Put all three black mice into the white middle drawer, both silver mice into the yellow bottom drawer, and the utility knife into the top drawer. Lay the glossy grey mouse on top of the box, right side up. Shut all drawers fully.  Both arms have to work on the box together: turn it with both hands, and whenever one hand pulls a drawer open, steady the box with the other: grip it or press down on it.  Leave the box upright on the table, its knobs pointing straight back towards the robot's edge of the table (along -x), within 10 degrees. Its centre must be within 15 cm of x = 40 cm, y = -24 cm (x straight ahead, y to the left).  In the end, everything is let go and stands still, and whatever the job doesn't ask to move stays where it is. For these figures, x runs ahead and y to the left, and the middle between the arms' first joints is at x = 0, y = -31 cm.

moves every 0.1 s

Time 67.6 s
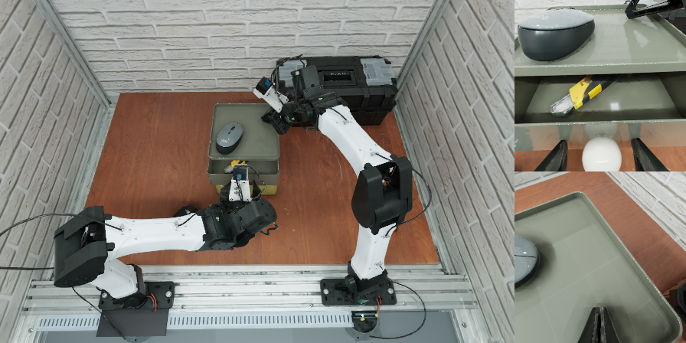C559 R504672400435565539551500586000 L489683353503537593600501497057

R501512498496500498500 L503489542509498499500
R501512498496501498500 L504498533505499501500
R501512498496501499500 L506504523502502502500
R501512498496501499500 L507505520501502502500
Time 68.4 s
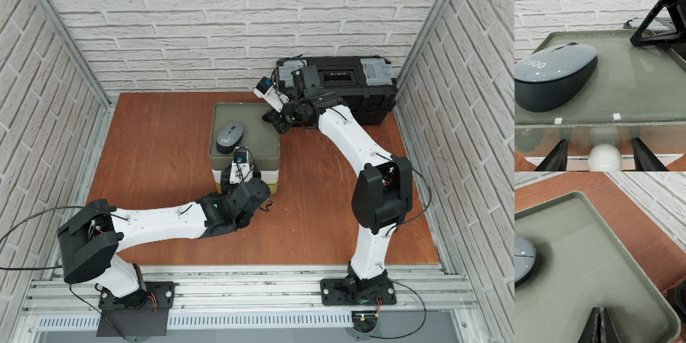C559 R504672400436565540551499586000 L489680363502532595600502497057

R499512496495500499500 L503505510
R499512496495500499500 L503506510
R499512496495499499500 L502505509
R497512494495498500500 L500504507
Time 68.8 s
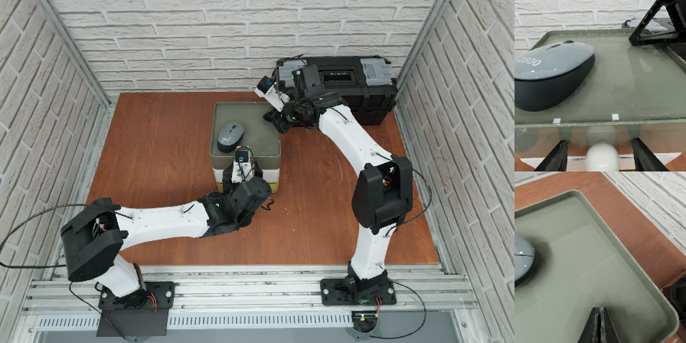C559 R505673401437566541553497585000 L490681364503531595600501497057

R496512493495498500500 L498503505
R496512493494498500500 L498503505
R496512493494498500500 L498503505
R495512493494498500500 L498502504
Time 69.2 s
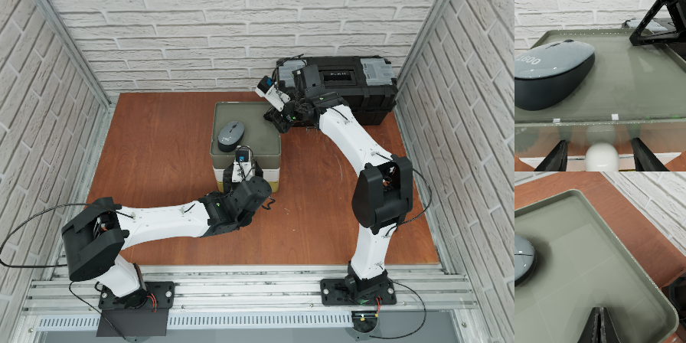C559 R505673401437566541553497585000 L491681365503531595600500496057

R495512492494498500500 L497502504
R495511492495498500500 L497501503
R494511492494497500500 L497501502
R494512492494497500500 L497501502
R494511492494497501500 L497501501
R494511492494497501500 L497501501
R494512492494497501500 L497501501
R494512491494497501500 L497501501
R494512491494497501500 L497501501
R494511492494497501500 L497501501
R494511492494497501500 L497501501
R494512492494497501500 L497499492
R494512491494497501500 L496497482
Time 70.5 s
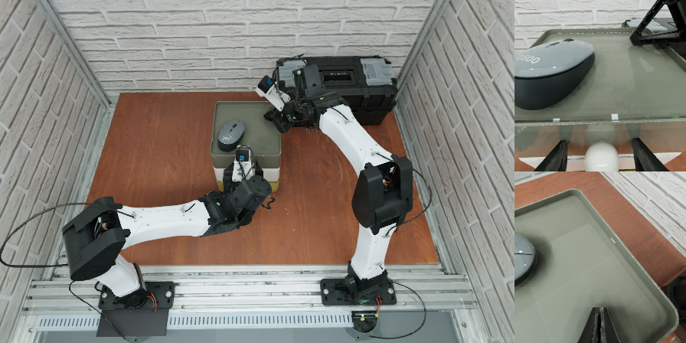C559 R505672402437566542553497585000 L491681365503531595600500497057

R494511491494497501500 L496505470498499501500
R494512492494497501500 L496511458497499501500
R494512492494497501500 L498530458496500501500
R494512492494497501500 L495548466496500502500
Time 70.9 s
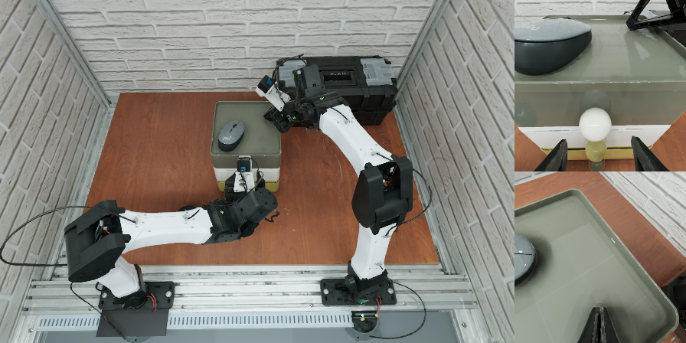C559 R505672402437566542553497585000 L492684359503534594600499497057

R494512491494497501500 L492563481496499503500
R494511492494497501500 L495571492497498503500
R494511492494497501500 L501565500498499500500
R494511492494497501500 L504557506
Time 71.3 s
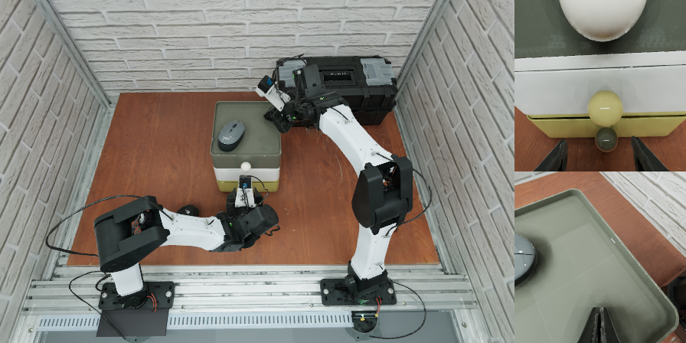C559 R505672402437566542553497585000 L489709358498539592600505501057

R494512492494497500500 L505541508499501496500
R494511491494497501500 L507530507499503496500
R494511492494497501500 L508514500499504497500
R494512492494497501500 L508505494500505498500
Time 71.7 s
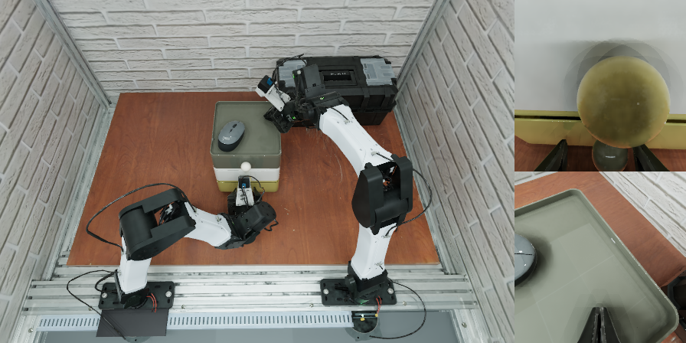C559 R505672402437566542553497585000 L489718363497539592600500503057

R494512491494497501500 L507502489500505500500
R494512492494497501500 L505502488499504501500
R494511491494497501500 L503504487498504502500
R494512491494497501500 L503505487498504503500
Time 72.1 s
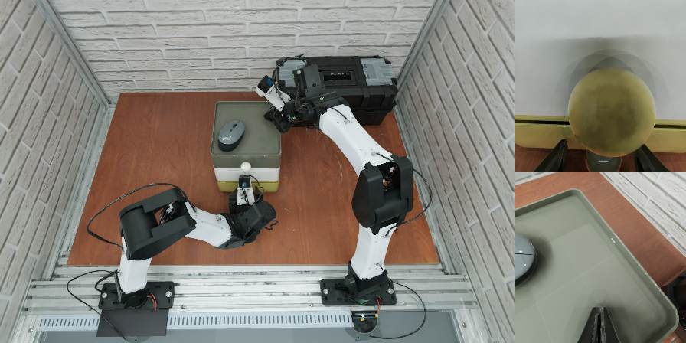C559 R505672402437566542553497585000 L490717364499538592600498502057

R494512492494497500500 L501505488498503503500
R494512492494497500500 L501503490499503503500
R494511492494497501500 L500501495
R494511491494497501500 L499499498
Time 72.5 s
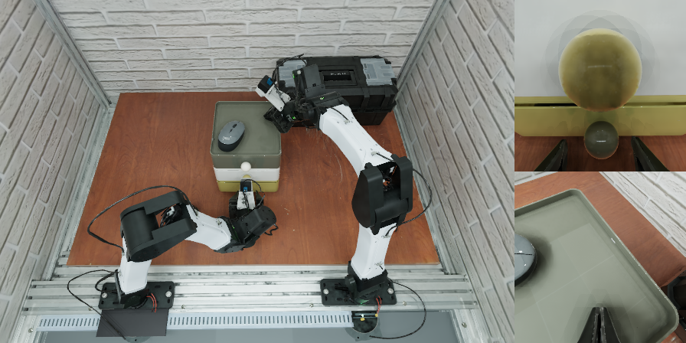C559 R505672402437566542553497585000 L490719361500540592600501499057

R494512492494497501500 L499498500
R494512492494497501500 L500497500
R494511492494497501500 L500497500
R494512491494497501500 L500497501
R494511492494497501500 L500497501
R494512491494497501500 L500497501
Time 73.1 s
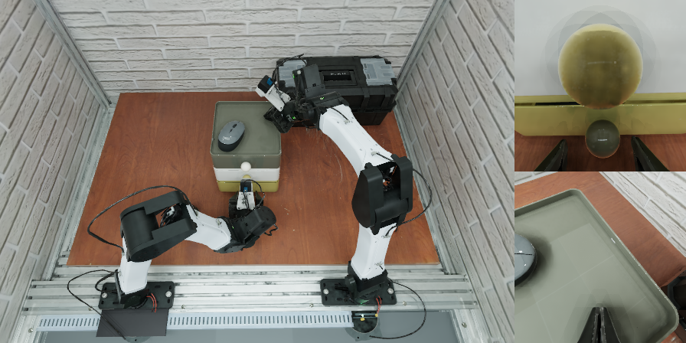C559 R505672402437566542553497585000 L490719361500540592600502499057

R494511492494497501500 L501497500
R494511492494497501500 L501497500
R494512492494497501500 L501498500
R494512491494497500500
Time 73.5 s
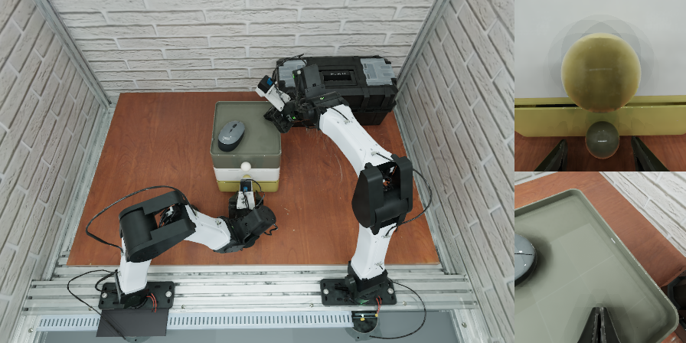C559 R505672402437566542553497585000 L490719361500540592600502499057

R494511492494497501500
R494512492494497501500 L501500505
R494511492494497501500 L501501510500499499500
R494512491494497501500 L502501509
R494511491494497501500 L503500508
R494512492494497500500 L504500506500499499495
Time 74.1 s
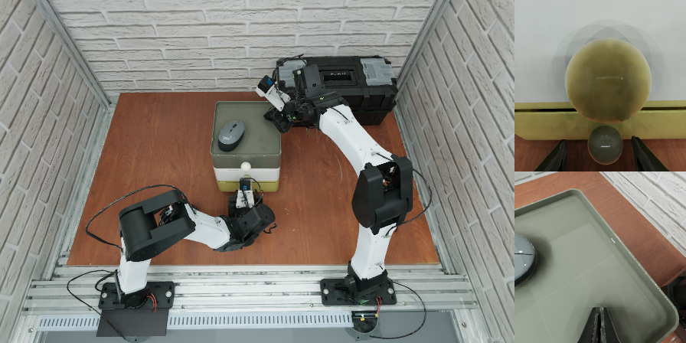C559 R505672402437566542553497585000 L490719362500540592600502499056

R494512492494497500500 L505501505500500499495
R494512492494497501500 L504501505500500499490
R494511491494497501500 L503502504500500500490
R494512492494497501500 L503502504500499500490
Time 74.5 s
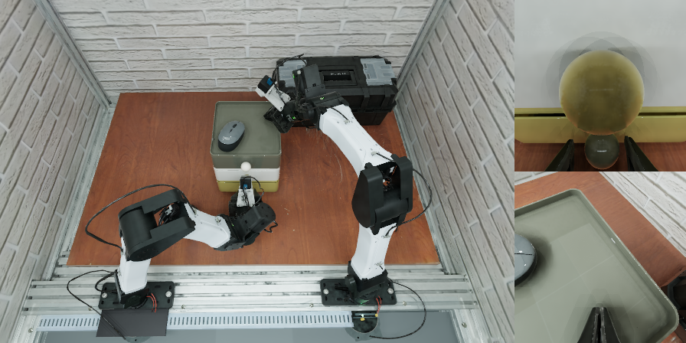C559 R505672402437566542553497585000 L491718363500540592600501499044

R494512492494497501500 L502503503500499500490
R494512492494497501500 L500505501500500501490
R494511492494497501500 L497507499499500501490
R494511492494497501500 L498505499499500501490
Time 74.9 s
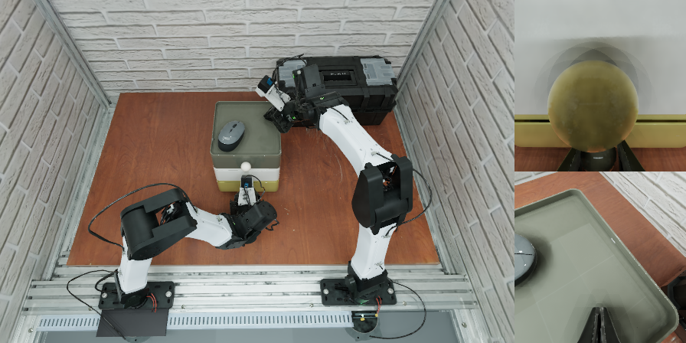C559 R505672402437566542553497585000 L491718364500539592600501500030

R494512492494497501500 L499504498499500500490
R494512491494497500500 L501504497499501500490
R494512492494497500500 L501504497499501500495
R494511492494497501500 L500504498499501500495
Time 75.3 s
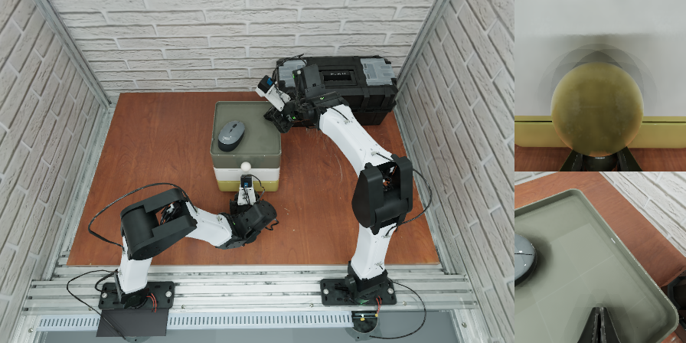C559 R505672402437566542553497585000 L491718364499539592600501500029

R494511492494497501500 L499504488497501500495
R494512492494497501500 L499504479494501500505
R494512492494497501500 L499504464491500500500
R494512492494497500500 L498504453487500501500
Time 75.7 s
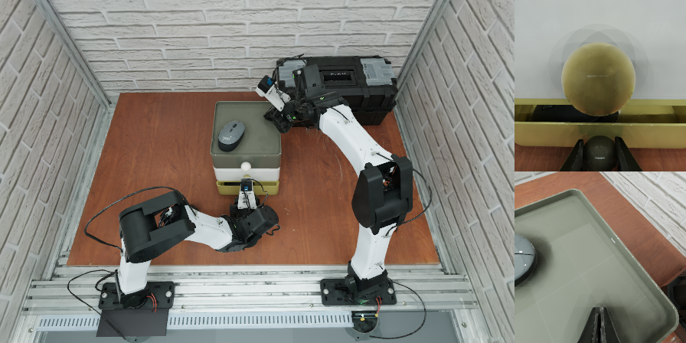C559 R505672402437566542553497585000 L491718359498541591600501501029

R494512492494497500500 L498505447484501501500
R494512492494497500500 L498505446483501501500
R494511492494497501500 L498504454484501500500
R494512492494497501500 L498504453483501500500
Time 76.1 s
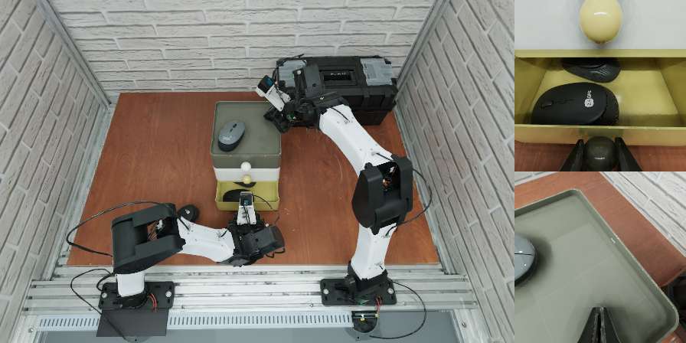C559 R505672402437566542553497585000 L491718345498548588600501502029

R494511492494497501500 L499504452482501500500
R494512492494497501500 L499504454482501499500
R494511492494497501500 L499504456482501499500
R494511491494497501500 L499504460482501499500
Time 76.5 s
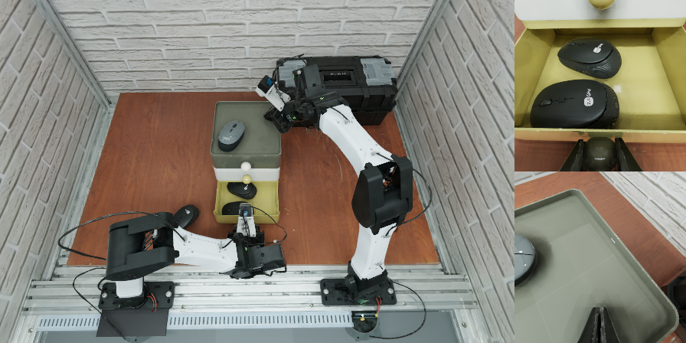C559 R505672402437566542553497585000 L490718335498555583600502502029

R494511491494497500500 L500504464483501499500
R494512492494497500500 L501504467484501498500
R494512492494497501500 L501504471485501498500
R494511492494497501500 L502503477487501498500
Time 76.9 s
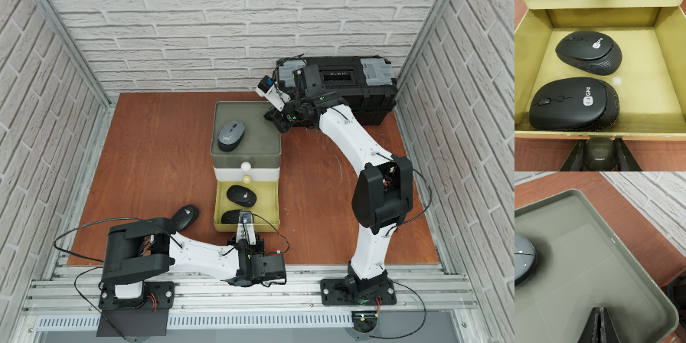C559 R505672402437566542553497585000 L490718328498560580600502501029

R494512492494497501500 L502503479488501498500
R494512492494497500500 L502503479488501498500
R494512492494497500500 L502503479488501498500
R494512492494497501500 L502503478488501498500
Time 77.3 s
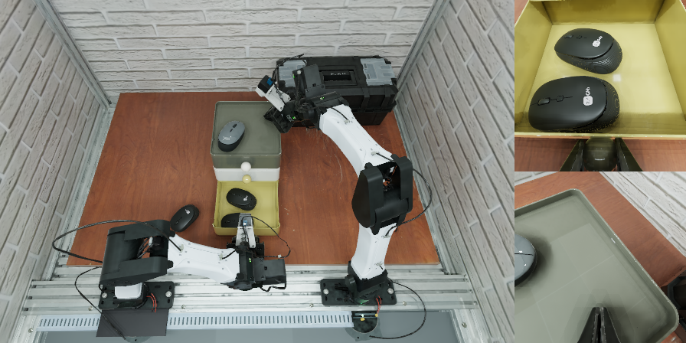C559 R505672402437566542553497585000 L490718326498562578600502501029

R494511492494497501500 L502504478488501498500
R494512492494497501500 L502503480488501498500
R494512491494497501500 L502503483489500498500
R494511492494497501500 L502503485489500498500
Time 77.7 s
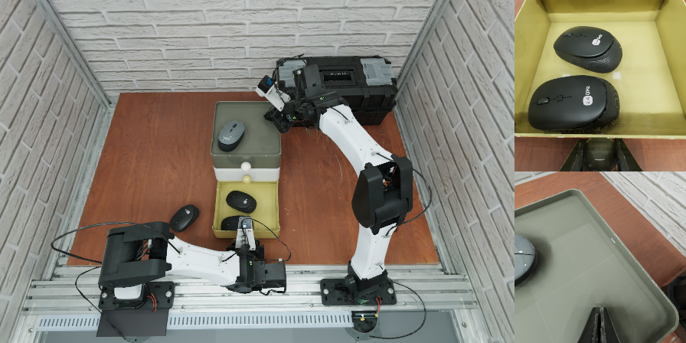C559 R505672402437566542553497585000 L490718324498564577600502501029

R494512492494497500500 L502503486490500498500
R494512492494497500500 L502503487490501498500
R494512492494497500500 L502503488491501498500
R494512492494497501500 L502503489491501498500
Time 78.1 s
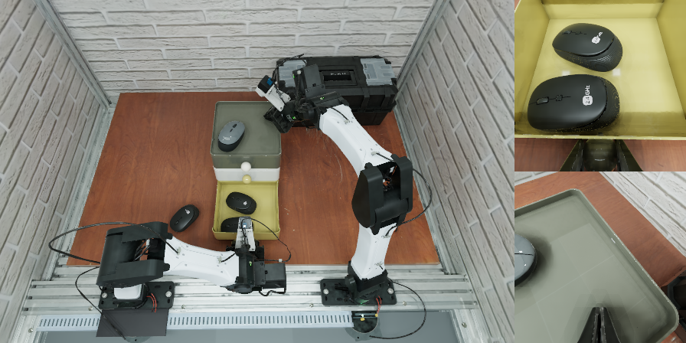C559 R505672402437566542553497585000 L490718322499566575600502501029

R494511492494497501500 L503503491493500499500
R494511492494497501500 L503503494495500499500
R494511492494497500500 L502503495496500499500
R494512492495498500500 L502503495497500499500
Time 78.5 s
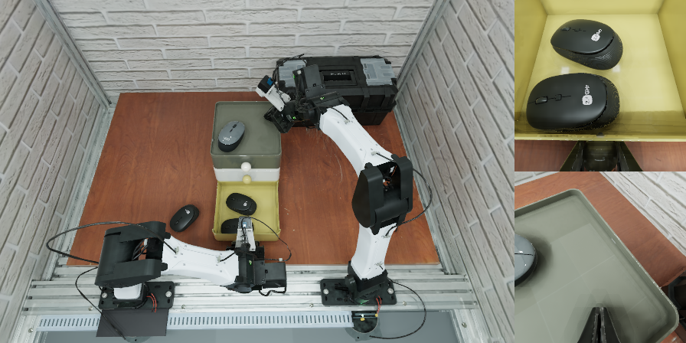C559 R505672401437566541553497585000 L491718322499568573600501501029

R494512492495498500500 L502503495
R494511492495498500500 L502503495
R494512492495497500500 L502503495
R494512492495497500500 L502503495
R494511492495497500500 L502503495
R494512492495498500500 L502503495
R494512492495498500500 L502503495
R494512492495498500500 L502503495
R494511492495497500500 L502503495497500499522
R494512492495497500500 L502503495497500499522
R494512492495497500500 L500498501502501500514
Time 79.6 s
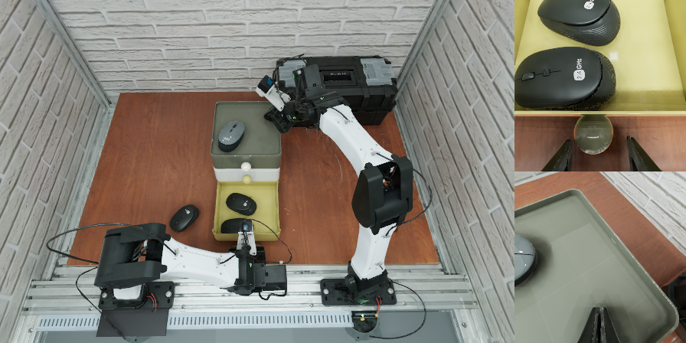C559 R505672401437566541553497585000 L492721317501576565600499500049

R494511492495498500500 L497492512508499501500
R494512492495498500500 L496490515510499502500
R494512492495498500500 L496490515510499502500
R494512492495497500500 L496480511510499502500
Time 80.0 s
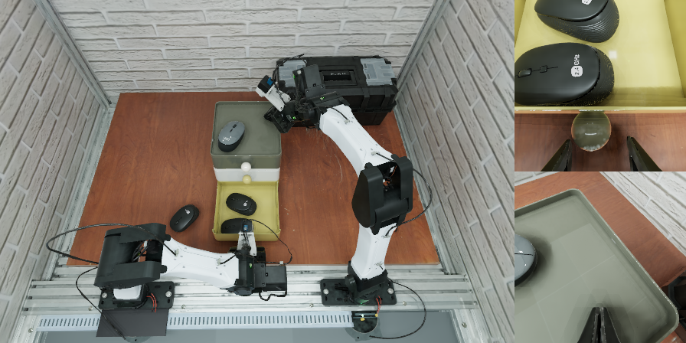C559 R505672401437566541553497585000 L492721317501576565600498500049

R494511492495497500500 L496471506509499502500
R494511492495497500500 L497459504506496501531
R494511492495498500500 L497448503504493499531
R494511492495498500500 L496444511501484498517
